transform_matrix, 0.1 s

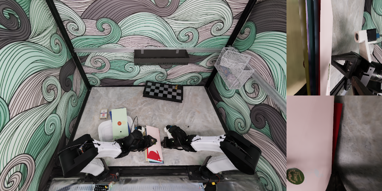R 177 -64 13, 22 59 -78, 9 -81 -59, 0. L 166 3 68, 29 -79 -54, 5 -56 83, 60. Camera -151 66 890, 66 -1 -75, -1 -100 0
right matrix: 0.970 0.089 0.225 0.177 -0.063 -0.806 0.588 -0.064 0.233 -0.585 -0.777 0.013; gripper: 0.000
left matrix: 0.955 0.052 0.291 0.166 0.270 -0.555 -0.787 0.003 0.121 0.830 -0.544 0.068; gripper: 0.060

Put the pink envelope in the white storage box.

right matrix: 0.976 0.065 0.208 0.172 -0.062 -0.831 0.552 -0.073 0.209 -0.552 -0.807 0.004
left matrix: 0.955 0.048 0.294 0.166 0.271 -0.554 -0.787 0.003 0.125 0.831 -0.542 0.070
